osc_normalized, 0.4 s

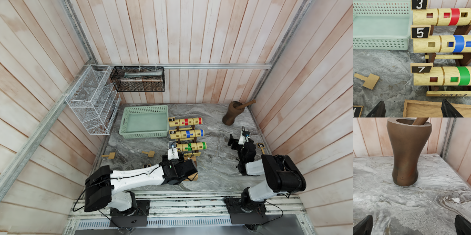R 366 -346 109, 96 -18 -23, -18 -98 1, 93. L 228 80 174, 85 8 -51, 9 -100 -1, 63. Camera -118 62 904, 63 -1 -77, -2 -100 0

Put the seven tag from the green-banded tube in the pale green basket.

[0.000, 0.000, 0.000, 0.000, 0.000, 0.000, -1.00, 0.251, -0.073, -0.110, 0.001, -0.019, 0.006, -0.33]
